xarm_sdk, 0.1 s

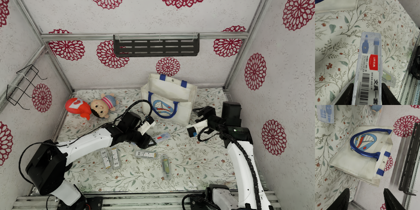R 308 -241 273, 70 49 -51, 44 27 86, 53. L 259 -27 128, 12 -68 -72, -73 -55 40, 39. Camera -128 -56 892, 63 -1 -77, -2 -100 -1
right.set_servo_cartesian([307.5, -241.0, 273.2, 120.9, -1.5, 124.1])
right.set_gripper_position(489)
left.set_servo_cartesian([258.7, -27.1, 128.0, 151.0, -34.2, -35.6])
left.set_gripper_position(363)

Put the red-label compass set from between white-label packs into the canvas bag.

right.set_servo_cartesian([289.1, -179.9, 252.1, 122.2, -2.3, 127.5])
right.set_gripper_position(483)
left.set_servo_cartesian([269.7, -13.5, 176.8, 134.4, -49.3, -39.7])
left.set_gripper_position(0)
